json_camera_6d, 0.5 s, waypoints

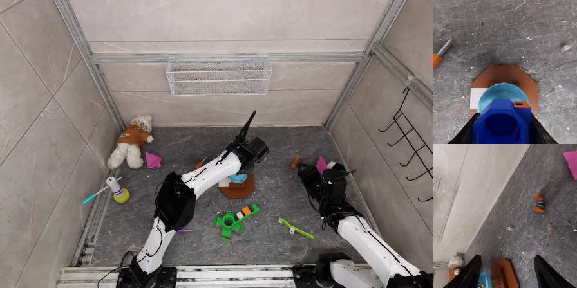R 345 108 850, -7 -42 90, 53 75 39, 60. L 93 94 908, -1 16 99, 100 -2 1, 50. Camera 897, 0 -64 -77
{"right": {"position": [0.345, 0.108, 0.850], "rotation": [0.847, -0.503, -0.172, 0.527, 0.753, 0.393], "gripper": 0.060}, "left": {"position": [0.093, 0.094, 0.908], "rotation": [-0.021, -0.986, 0.164, 1.000, -0.019, 0.015], "gripper": 0.050}}

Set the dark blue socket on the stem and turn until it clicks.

{"right": {"position": [0.345, 0.108, 0.849], "rotation": [0.847, -0.503, -0.172, 0.527, 0.753, 0.393], "gripper": 0.061}, "left": {"position": [0.094, 0.097, 0.910], "rotation": [-0.023, -0.985, 0.172, 1.000, -0.021, 0.013], "gripper": 0.035}}
